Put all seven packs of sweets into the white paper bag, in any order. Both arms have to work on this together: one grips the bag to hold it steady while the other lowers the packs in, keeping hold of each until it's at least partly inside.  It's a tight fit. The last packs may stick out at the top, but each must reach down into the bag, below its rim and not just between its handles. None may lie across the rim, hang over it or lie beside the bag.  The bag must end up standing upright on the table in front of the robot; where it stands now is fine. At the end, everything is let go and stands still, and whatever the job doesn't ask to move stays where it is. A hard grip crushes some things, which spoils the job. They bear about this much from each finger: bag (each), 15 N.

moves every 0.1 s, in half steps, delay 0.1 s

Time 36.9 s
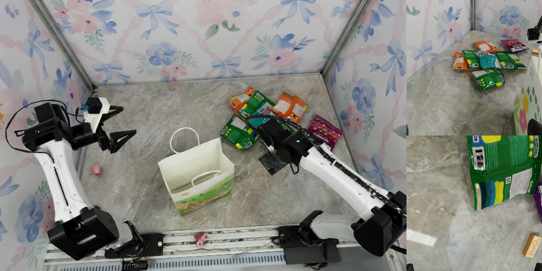C561 R558698341518590539577462551092 L440650348582524552554499416092

R436390422563492524500
R445386419562490534500
R459384419559488547500
R467384420555486555500
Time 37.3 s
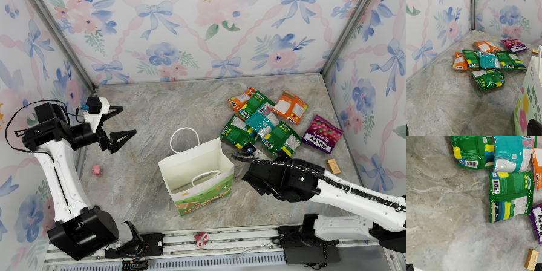C561 R543684324500578563573457553092 L440650348582524552554499416092

R480388427544486565500
R488388433538484570500
R489392443526484578500
R489396449517482579500
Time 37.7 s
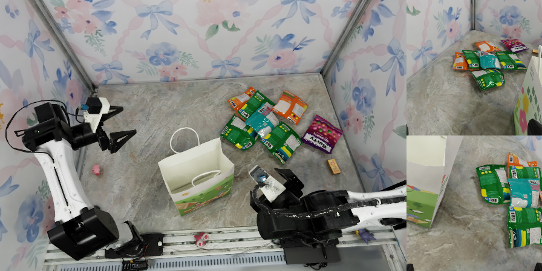C561 R536669308467561572573468560092 L440650348582524552554499416092

R458404460515490579500
R428410466516496575500
R399430482517508561500
R380450491517516547500
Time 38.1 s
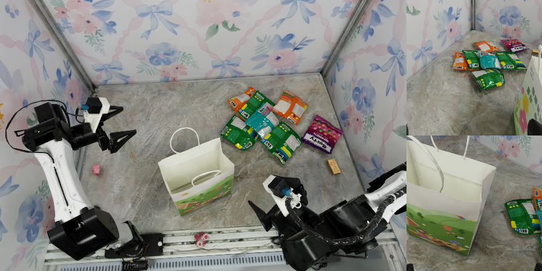C561 R530657299442542569573491567092 L440650348582524552554499416092

R370468499520522533500
R368476502520524527500
R393474506517520525500
R419468507512518527500
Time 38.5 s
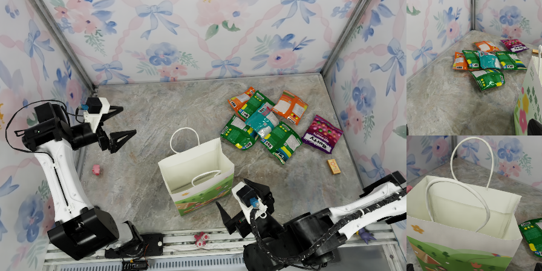C561 R510658298445531577579491560092 L440650348582524552554499416092

R459458508508514527500
R484456507507510524500
R498458506505508520500
R504462508503508516500
